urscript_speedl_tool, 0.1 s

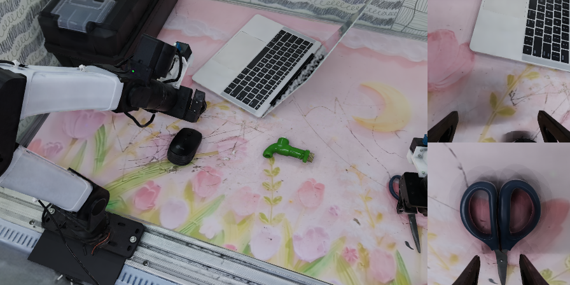R 369 676 256, -1 100 -1, 99 1 -11, 47. L -87 644 508, 35 79 50, 89 -11 -45, 91. Camera 699, -3 85 52, 100 3 0

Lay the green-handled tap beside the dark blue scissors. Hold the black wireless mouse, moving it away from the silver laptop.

speedl(in_tool([0.024, -0.051, -0.054, 0.06, 0.16, -0.32]), a=5) # right
rq_move(103) # right
speedl(in_tool([-0.075, 0.032, -0.029, 0.11, -0.56, -0.01]), a=5) # left
rq_move(0) # left
